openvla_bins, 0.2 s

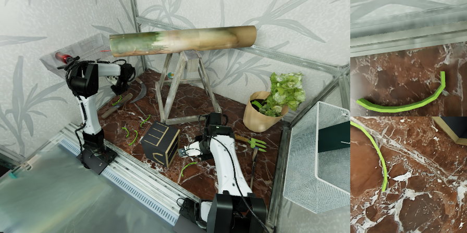R 108 160 700, -19 42 89, -24 -90 37, 18. L -380 -155 1027, -46 36 81, 60 -54 59, 22. Camera 782, 0 -62 -78

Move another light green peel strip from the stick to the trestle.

120 142 134 124 123 123 53 128 128 128 128 128 128 60
